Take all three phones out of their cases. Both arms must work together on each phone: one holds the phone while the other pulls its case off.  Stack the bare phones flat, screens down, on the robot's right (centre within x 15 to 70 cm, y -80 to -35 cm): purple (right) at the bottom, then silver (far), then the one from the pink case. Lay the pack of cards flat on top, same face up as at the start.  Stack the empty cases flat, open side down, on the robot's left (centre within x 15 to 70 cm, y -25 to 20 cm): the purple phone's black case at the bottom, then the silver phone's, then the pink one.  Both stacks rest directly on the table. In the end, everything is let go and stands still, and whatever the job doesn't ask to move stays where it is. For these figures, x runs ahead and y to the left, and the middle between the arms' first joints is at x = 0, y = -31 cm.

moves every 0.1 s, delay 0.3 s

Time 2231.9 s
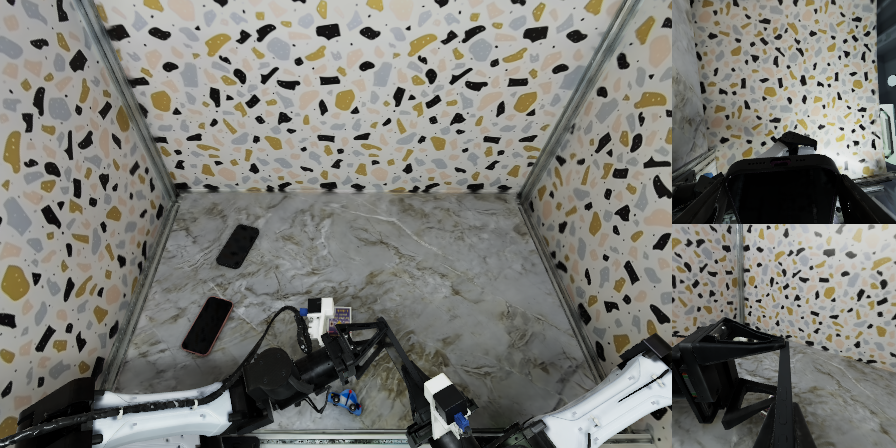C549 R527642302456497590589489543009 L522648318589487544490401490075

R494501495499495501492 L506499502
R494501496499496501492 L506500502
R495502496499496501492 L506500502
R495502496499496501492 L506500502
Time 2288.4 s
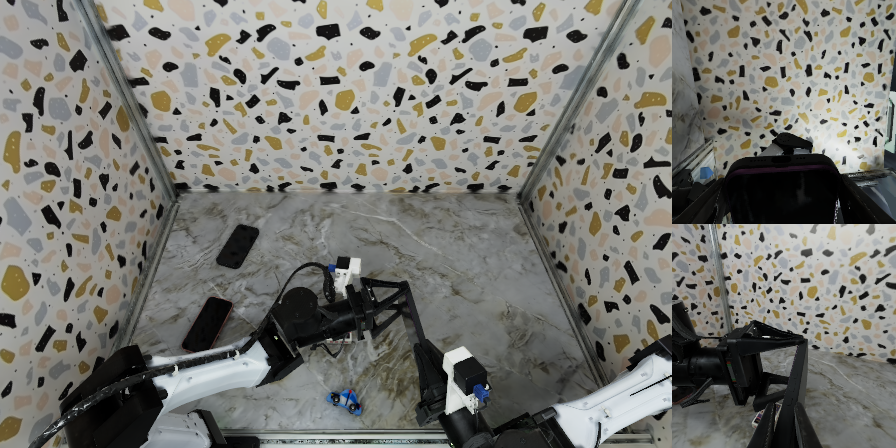C549 R533636308464497593593499536014 L532645333596491528492400496074

R478520474503488493490 L500510501501494504490
R478520475503488493490 L499510500501494504490
R478520476503488493490 L498511501501494503490
R479520476503489493490 L497511501501494503490
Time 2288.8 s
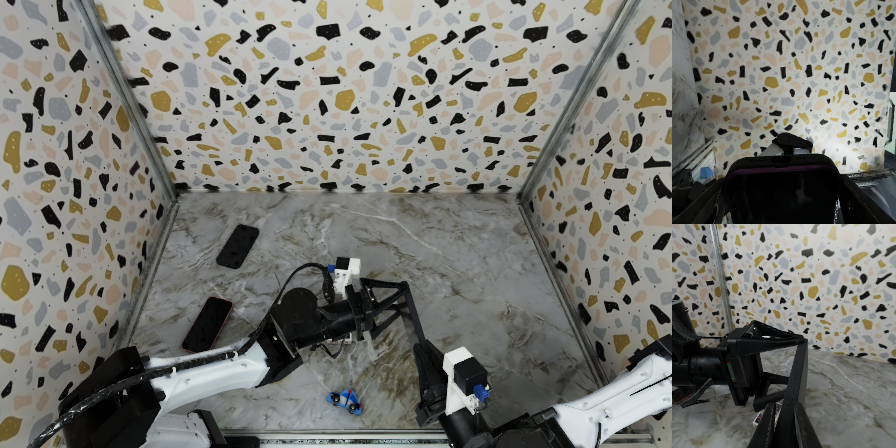C549 R533636308464497593593500536014 L531645333595491529492400496074

R479520477503489493490 L497511501501494503490
R480520478503489493490 L497511501501494503490
R481519479503490493490 L496511501502494503490
R481519479503490493490 L496511501502494503490
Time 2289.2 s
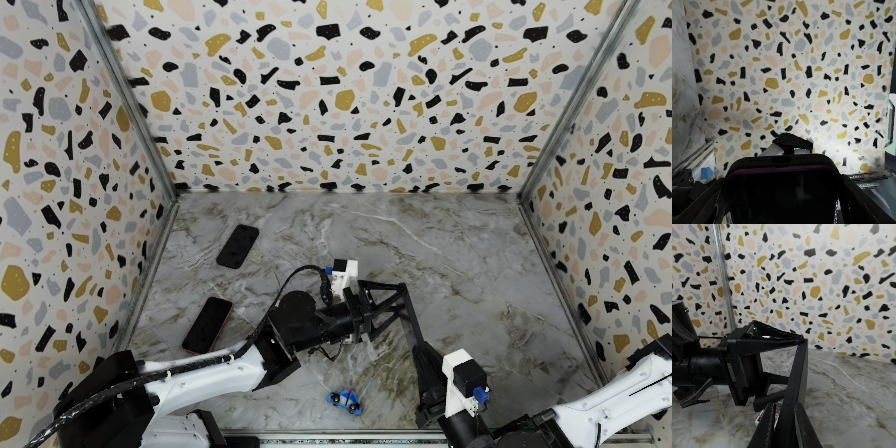C549 R532636307463497593593500537014 L531645332595491530492400496074

R482519480503490493490 L495511501502494503490
R483518481503490493490 L495510501502494503490
R484518481503491493490 L495510501502494502490
R484518482503491493490 L495510501502494502490
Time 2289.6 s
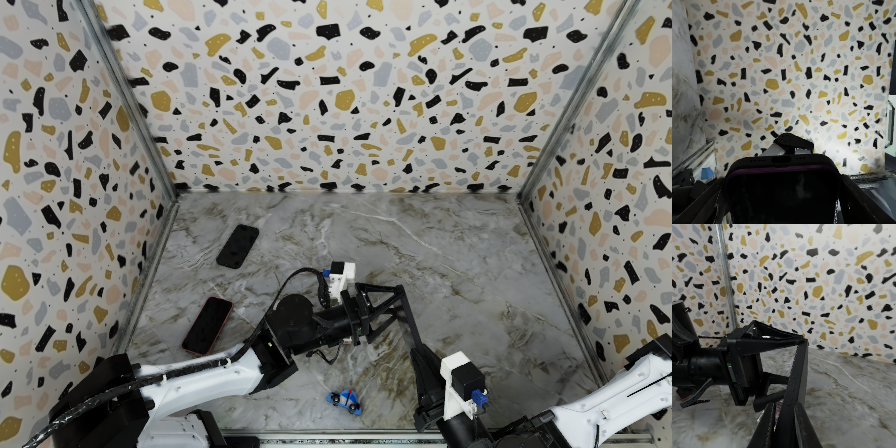C549 R531636306462497592592500539014 L529645331595491531492400496074

R485517483503491493490 L494510501502494502490
R486517484503492493490 L495510502502494503490
R486516484503492493490 L496509503502494503490
R486516485503492493490 L497509504502495503490
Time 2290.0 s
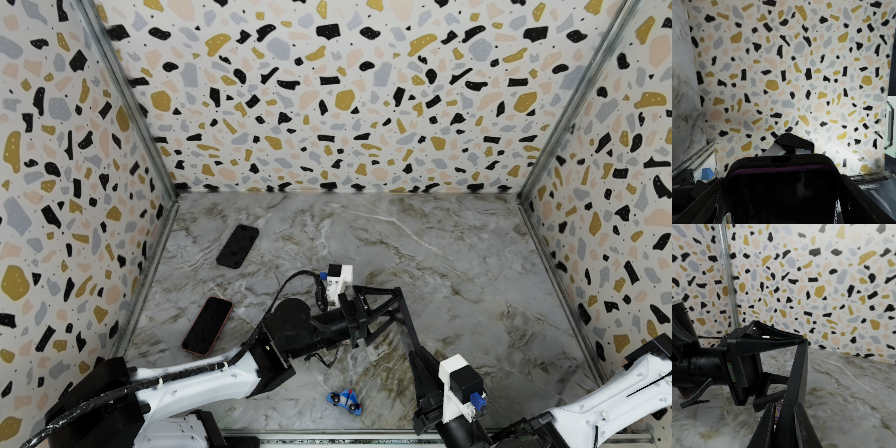C549 R531637305460497592592499540014 L528646331594491532492400496074

R487516485503492493490 L497509504502495503490
R487516485503492493490 L497508504502495503490
R486515485503492493490 L497508504502495503490
R486515485503492493490 L497508504502495503490
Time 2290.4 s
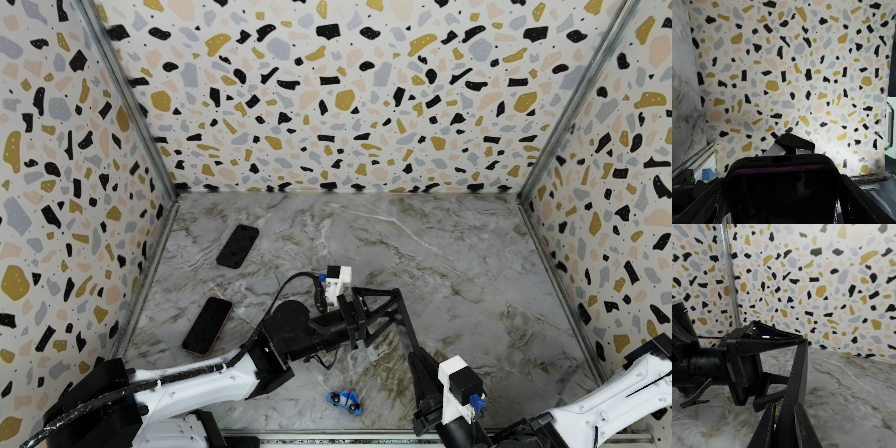C549 R530637305460497592592499540014 L528646330594491533492400495074

R486515485503492493490 L497508504502495502490
R487515485503492493490 L497508504502495502490
R487515485503492493490 L497508504502495502490
R486515485503492493490 L497508504502495502490
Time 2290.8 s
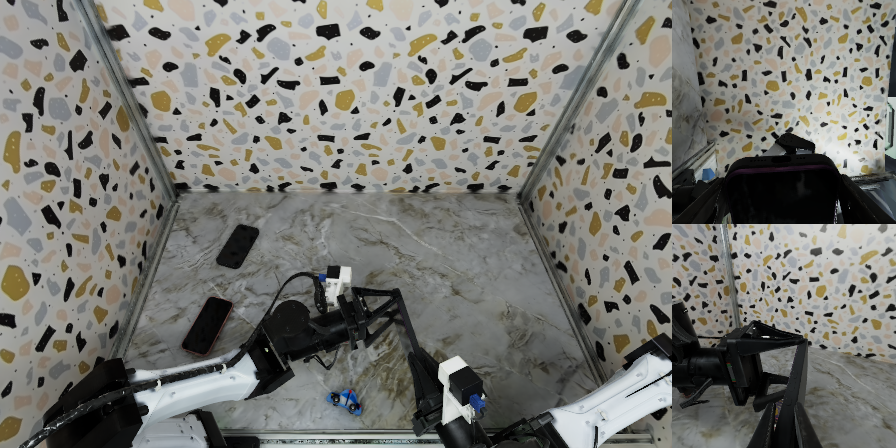C549 R530637305460497592592499540014 L528646330594491533492400495074

R486514485503492493490 L497507504502495502490
R487514485503492493490 L497507504502495502490
R487514485503492493490 L497507504502495502490
R487514485503492493490 L497507504502495502490
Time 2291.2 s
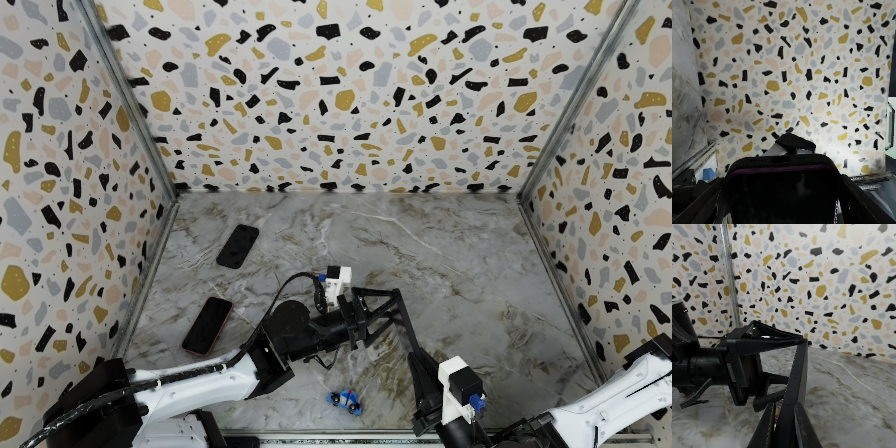C549 R530637305460497592592500540014 L528646330594491533492400496074

R486514485503492493490 L496507503502495502490
R486514485503492493490 L495508502502494502490
R487514485503492493490 L493508501502494502490
R487514485503492493490 L492508501502494502490
R487514486503493493490 L492508501502494502490
R488513487503493493490 L492508501502494502490
R489513488503493493490 L492508501502494502490
R489512488503494493490 L492508501502494502490
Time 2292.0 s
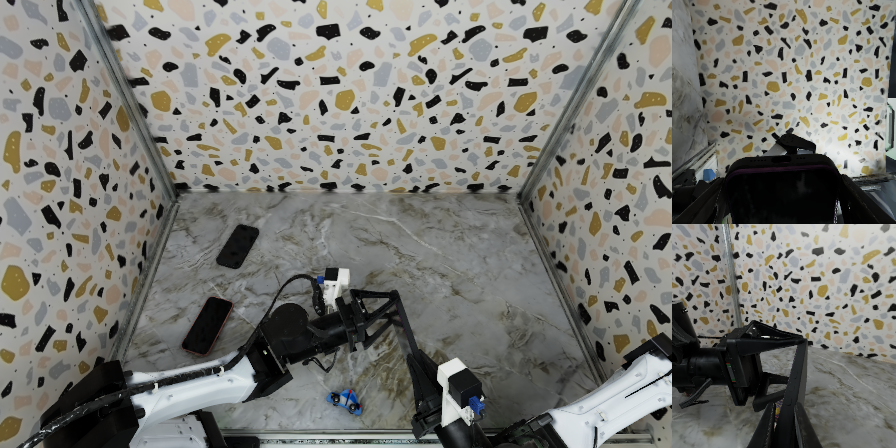C549 R530638304459497591591499541014 L527647330594491534492400495074

R490512489503494493490 L491508501502494502490
R490511489503494493490 L491508500502494502490
R491510490503494494490 L491507500502495502490
R491510490503494494490 L491508500502495502490
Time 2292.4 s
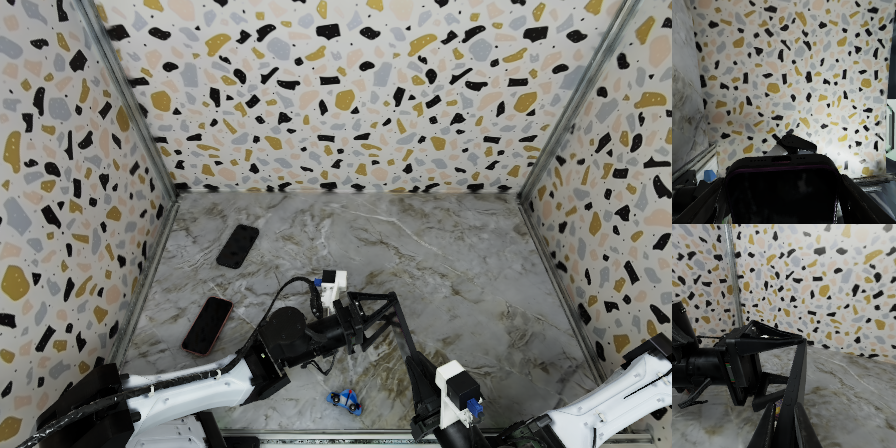C549 R529638304458497591591499542014 L526647329593491535492400495074

R492510491503494494490 L492507500501496502490
R492509492502495495490 L493507501501496502490
R493509493502495495490 L494507501501496502490
R493509493502495495490 L495508501501497502490
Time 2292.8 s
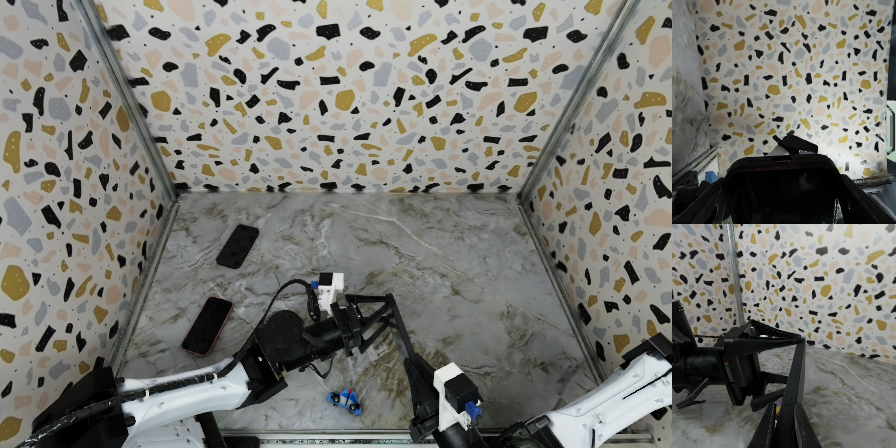C549 R529638303458497591591498542013 L525647328593491537492400494074

R493510493502495495490 L495507502501496502490
R493510493502495494490 L495507502501496502490
R493509493502495494490 L495507502501497501490
R493509493502495494490 L495507503501496501490
R493508493503495494490 L495506502501496501490
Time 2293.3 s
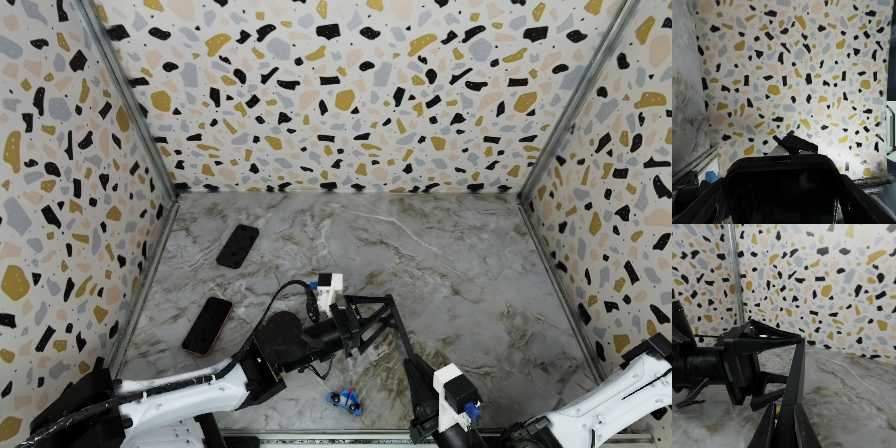C549 R529638303457497590590498543013 L525647328592491537492400494074

R493506493503495494490 L496504501501497501490
R493506493502495494490 L495504502501497501490
R493506493502495494490 L495504502501497501490
R493506493502495495490 L495504502501497501490
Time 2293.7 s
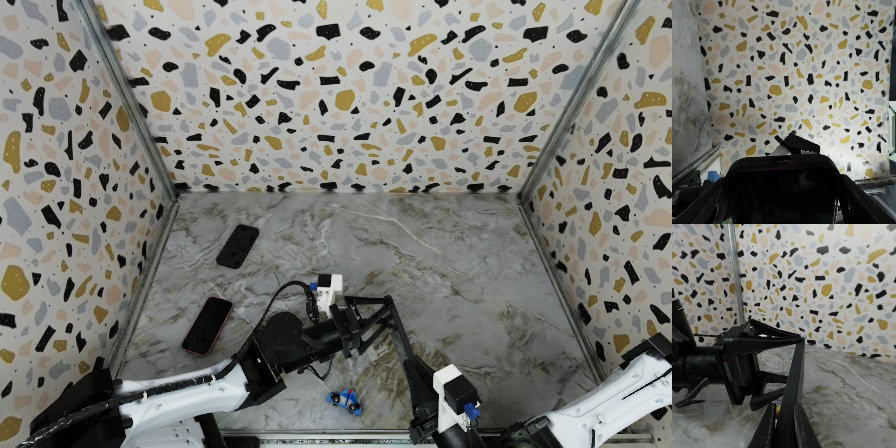C549 R529639303457497590590498543013 L525648328592491537493400494074

R493506493502495494490 L496504501501497500490
R493505493503495494490 L496503501501497500490
R493505493503495494490 L496503501501497500490
R493505493502495494490 L495503502501497500490
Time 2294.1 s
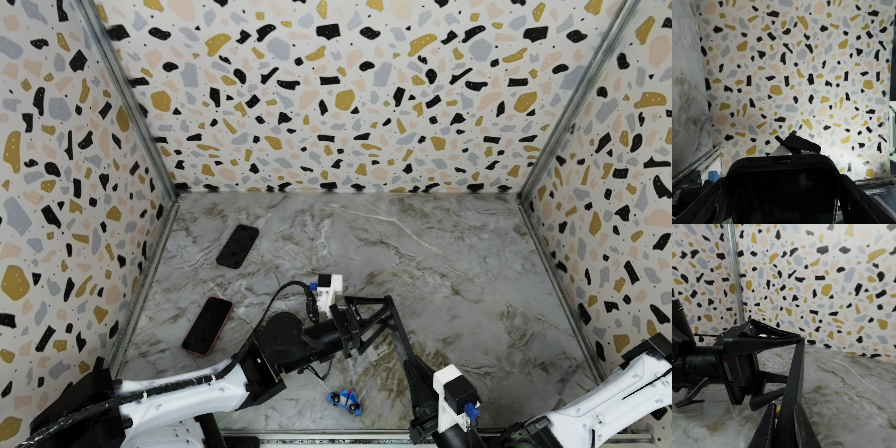C549 R529640303457497590591498543013 L525648328592492537493400494074

R493505493502495494490 L495503502501497500490
R493505493502495495490 L496503502501497500490
R493505493502495494490 L495504500501497500490
R493505493502495494490 L493504499501496500490
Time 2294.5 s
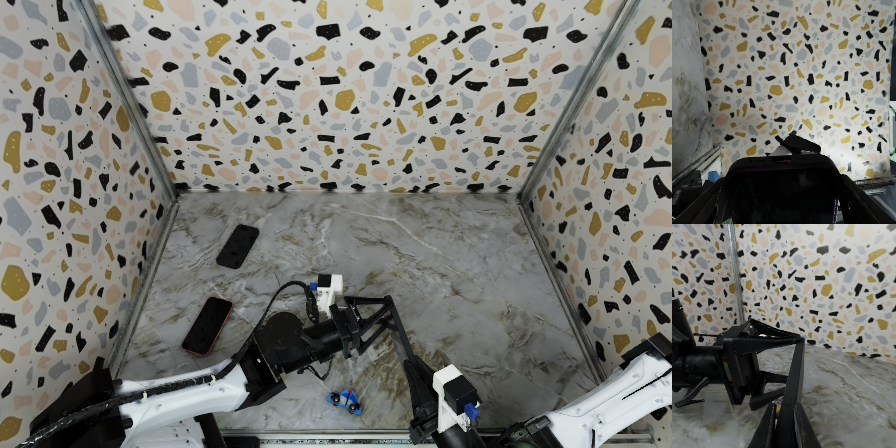C549 R529640303457497590590498543013 L525648328592492537493400494074

R493504493502495494490 L492504499501496500490
R493504493502495495490 L491504499501496500490
R493504493502496495490 L491504498501496500490
R494504494502496496490 L491505497501496500490
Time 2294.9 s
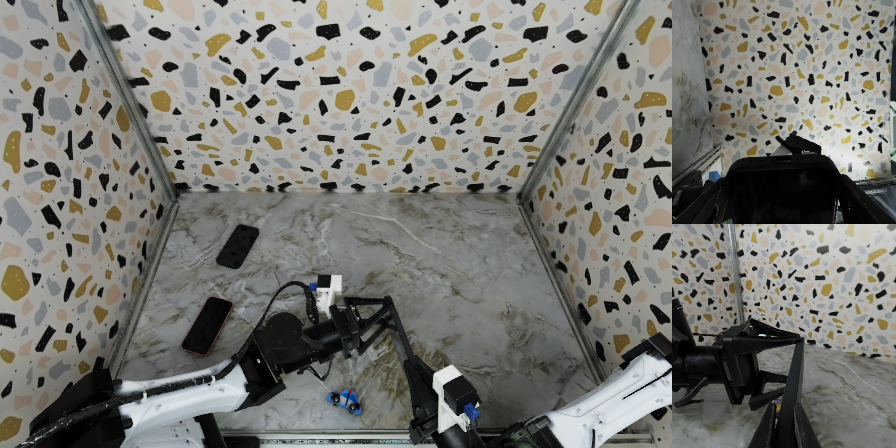C549 R529640303457497590590498543013 L524648328592492538494400494074

R494503495502497496490 L491505498501496500490
R495503496502497496490 L490505499501496500490
R496502497501497497490 L492505499500496500490
R497502498501497498490 L494505499
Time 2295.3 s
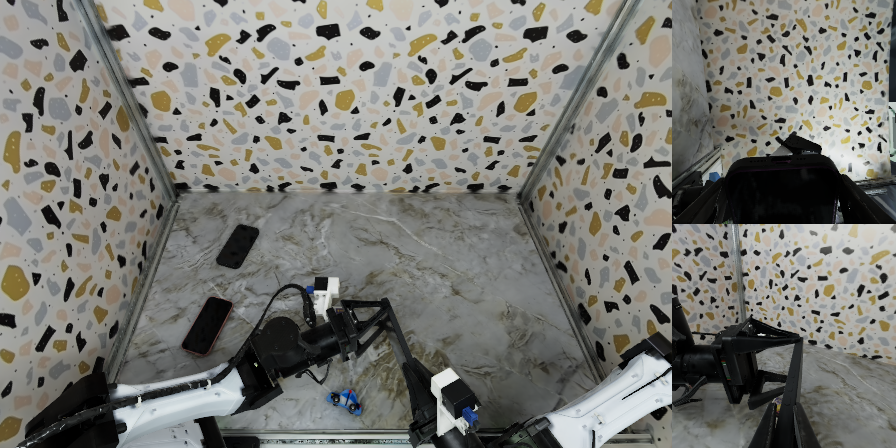C549 R528640302456497590590496544013 L523648327592491539493400493074

R497503499 L495506501
R497503499 L495506502
R498504499 L495507502
R498504499 L495507501
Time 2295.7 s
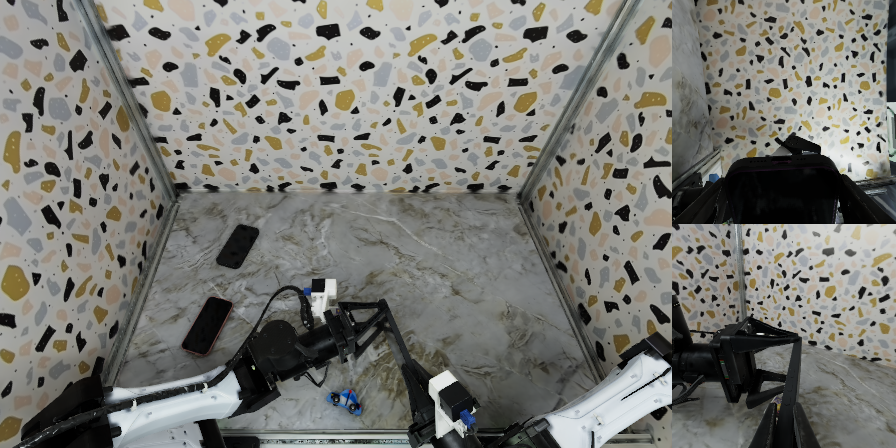C549 R528640301456497590589494544012 L522648326591490540493401492074

R498504499 L495507501
R498504499 L495507501
R498504499 L495507501
R498504499 L495507501
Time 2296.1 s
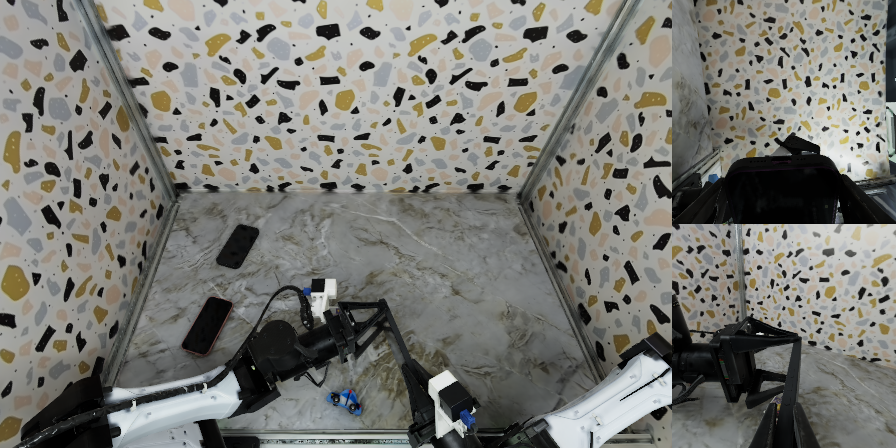C549 R528640301456497590589494544012 L522648326591490540493401492074

R498504499 L495507501
R498504499 L496507501
R498504499 L496507501
R498504499 L494508500
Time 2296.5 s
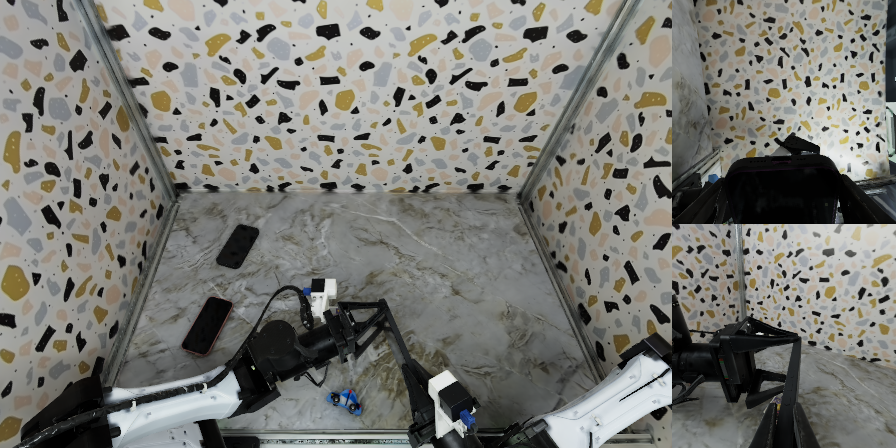C549 R528640301456497590589493544012 L522648326591490540493401492074

R498504499 L493508499499497501490
R497505499 L491509498499497501490
R498505499 L490509497499497501490
R498504499 L490509496499497501490
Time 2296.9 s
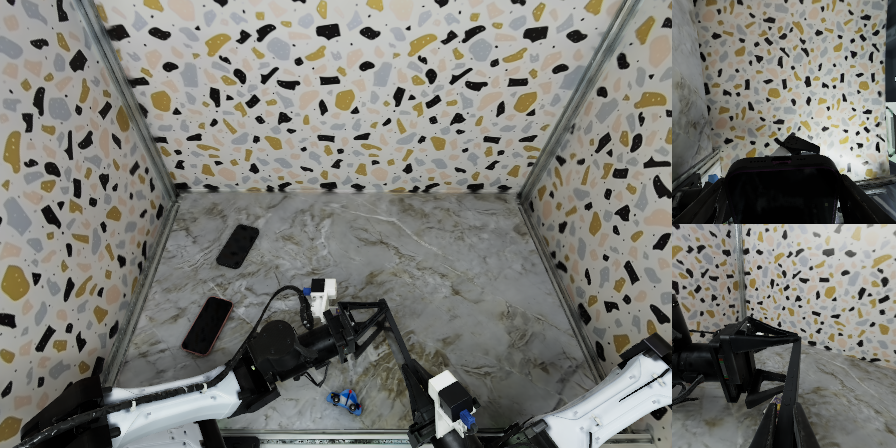C549 R528640301456497590589493544012 L522648326591490540493401492074

R498502499 L490507496
R498501500 L489506495499497500490
L489506494499496500490
L488506494499496500490
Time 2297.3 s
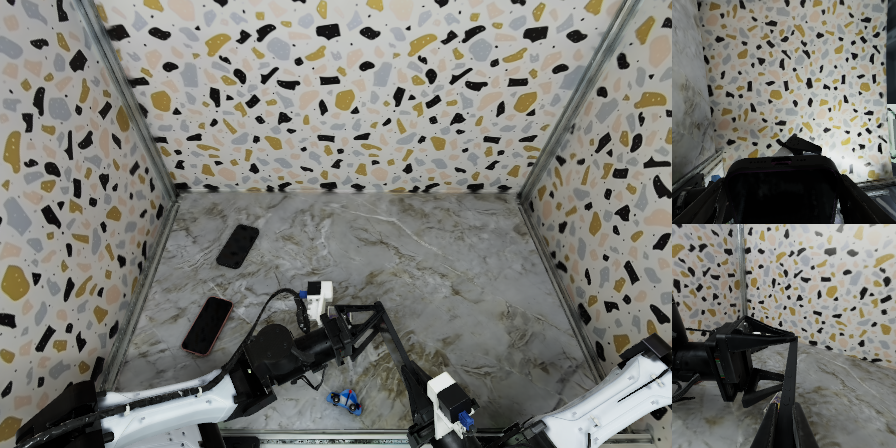C549 R527641301455497589589493545011 L520649326590491542494401491074

L488506494499496499490
L488505495499496499490
R502499502 L491505496
R503499502500503500492 L494504497
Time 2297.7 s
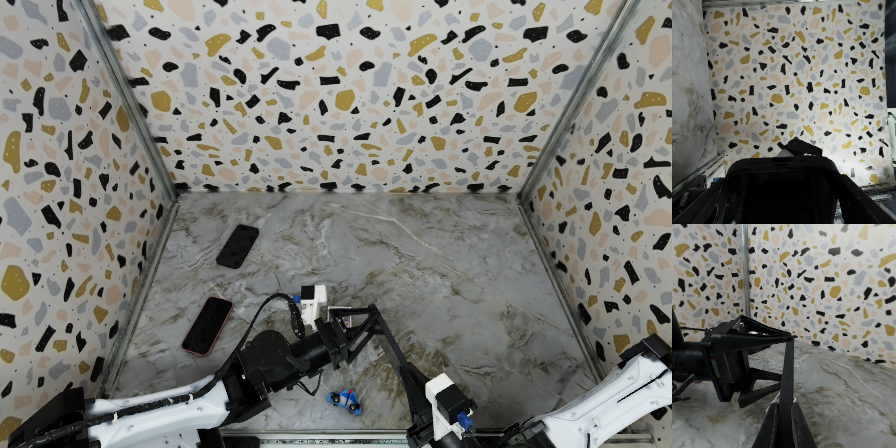C549 R526641301453498588588492547009 L518649325589491545494401491074

R504499503500504500492 L495504498
R504498503500504501492 L496504498
R505498503500504501492 L496504497
R505498503500503501492 L496504497
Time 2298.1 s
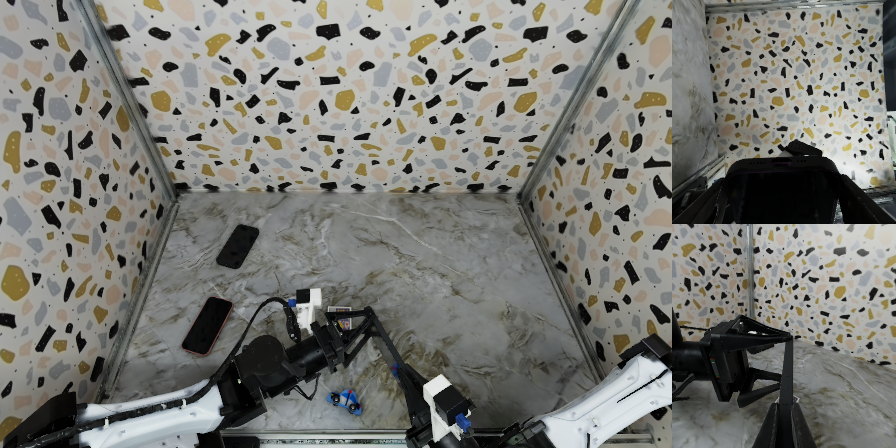C549 R526641300451498587587492549009 L516649324588491547495401491074

R505498503500503501492 L497504498
R505498503500503500492 L498503499
R505498503500504501492 L499502499
R505498503500504501492 L499502499
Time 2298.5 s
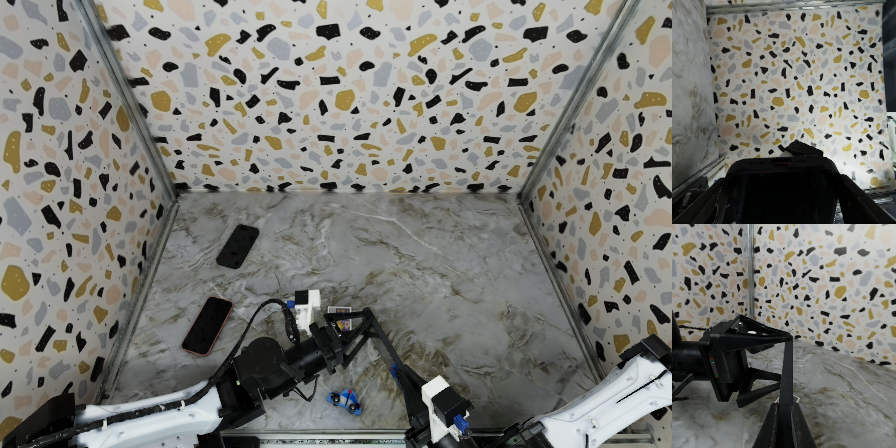C549 R525642300451498587587492549009 L516650323587491548494401491074

R505498503499504501492
R506497503499504501492
R506497503499504501492
R505497503500503501492
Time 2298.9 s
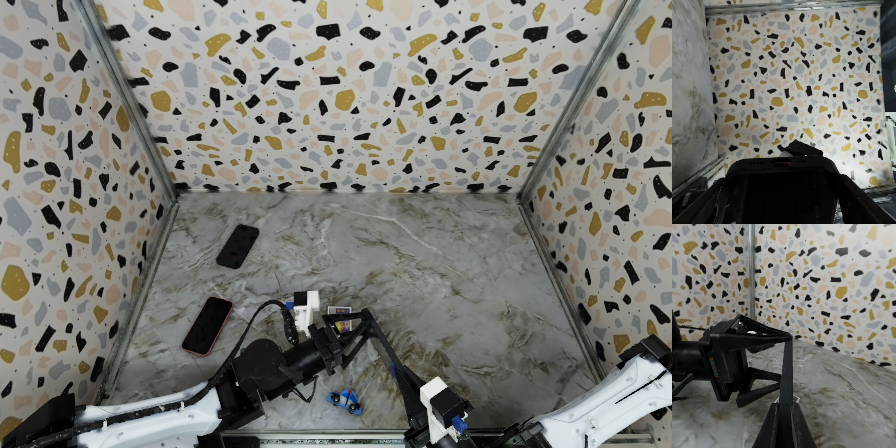C549 R525642300450498587587491549009 L515650323587490548494401491074

R505496504500503501492
R505496504500503501492
R505496503500503501492
R504496503500503501514
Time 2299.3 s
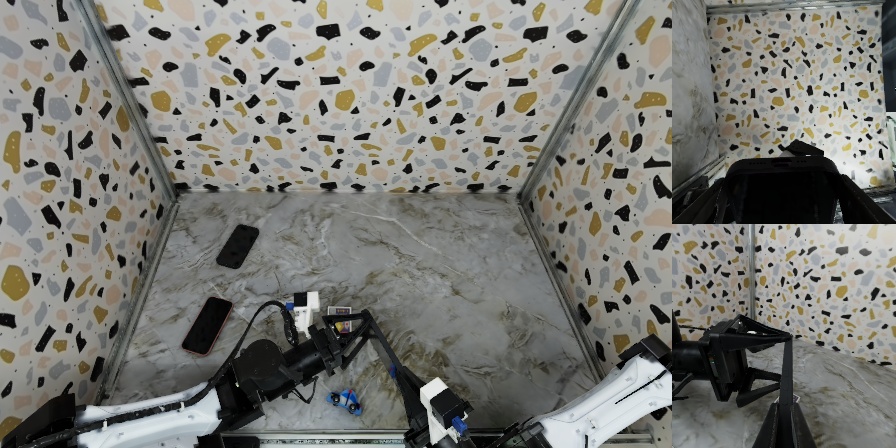C549 R525642300450498587587491549009 L515651323587491548494401491074

R504496503500502501514
R503496502499502501512
R503497502499502502500
R501499502 L500498500
R501501501 L500498500
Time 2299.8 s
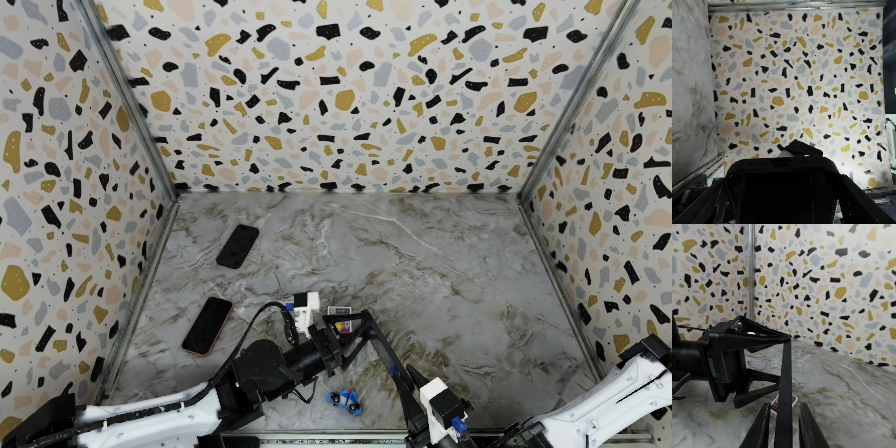C549 R525642300451498587587489549021 L515651323587491548493400494074

L500498500
L500497500
L500498500
L500498500
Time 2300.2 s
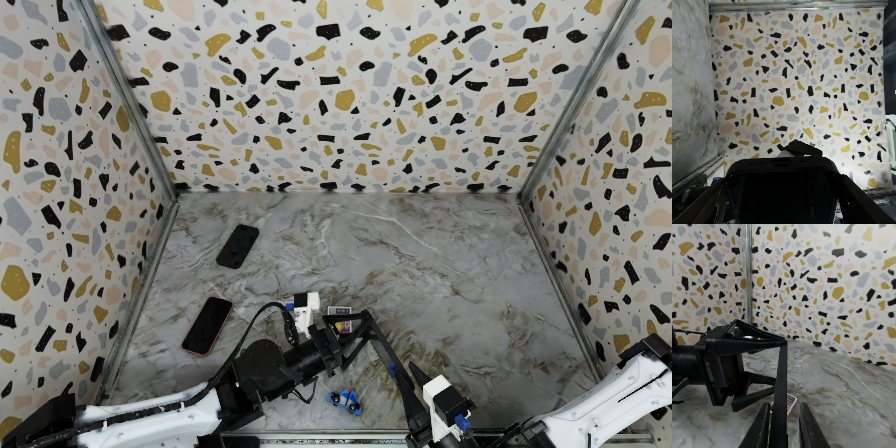C549 R526641300452498588587491548021 L515651323587491548493400494074

L500498500
L500498500
L500498500
L500498500
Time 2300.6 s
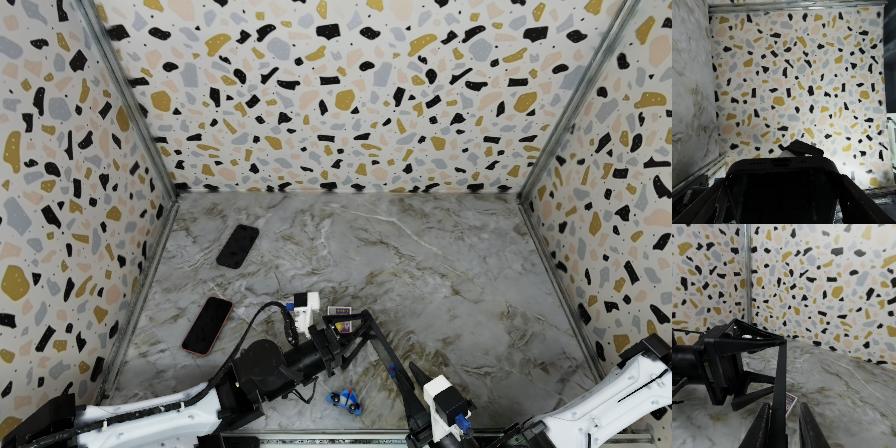C549 R526641300452498588588492548021 L515651323587491548494400492074

L500498500
L500498500
L500498500
L500498500
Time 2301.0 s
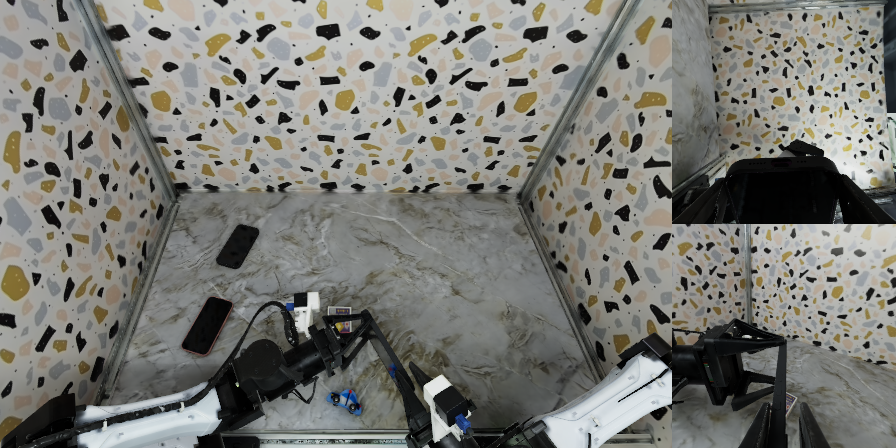C549 R526641300452498588588491548021 L515651323587491548494400492074

L500498500
L499498503
L497498505
L498498505
L497498506
L498498505
L498498504
L500498501
L501498499
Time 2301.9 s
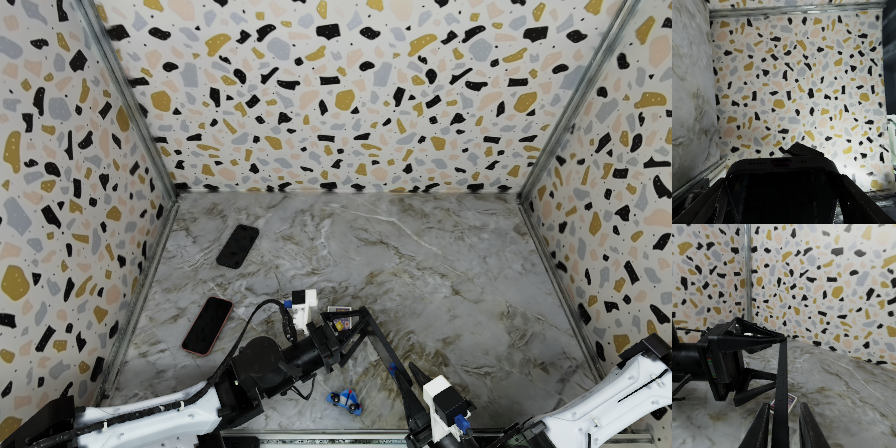C549 R526641300452498588588491548021 L514651325587491549494400492074

L501498499
L501498500
L501498500
L500498500
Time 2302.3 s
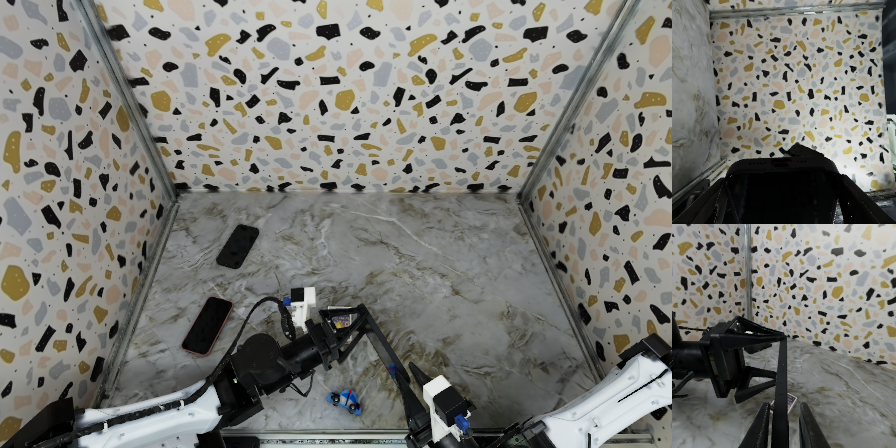C549 R526641300452498588588491548021 L514651326587491549495400492074

L501498500
L500498501
L500498501
L500498501
